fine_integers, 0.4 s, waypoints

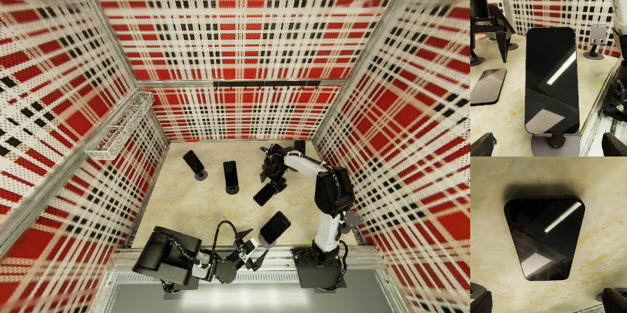R 319 -138 77, -18 20 -96, -74 -67 0, 93. L 50 -38 110, 57 -81 -15, -82 -57 -1, 93. Camera -53 54 799, 63 0 -77, 0 -100 0
31915,-13802,7664,-27492,12268,3723,9270,4985,-3813,10982,17865,-9347,15362,9251

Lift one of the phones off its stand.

31915,-13802,7665,-27492,12268,3723,9344,5950,-6659,9614,17529,-9039,15116,9380
